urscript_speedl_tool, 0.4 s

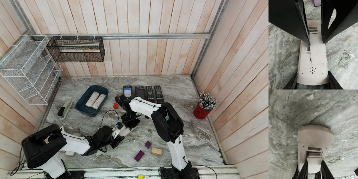R -41 855 403, -12 98 -16, 76 -1 -64, 24. L -93 877 364, 59 63 51, 66 0 -75, 48. Camera 891, -1 77 64, 100 1 0

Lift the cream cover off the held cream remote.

speedl(in_tool([-0.021, 0.001, -0.107, 0.00, 0.00, 0.00]), a=5) # right
rq_move(201) # right
speedl(in_tool([0.000, 0.000, 0.000, 0.00, 0.00, 0.00]), a=5) # left
rq_move(141) # left
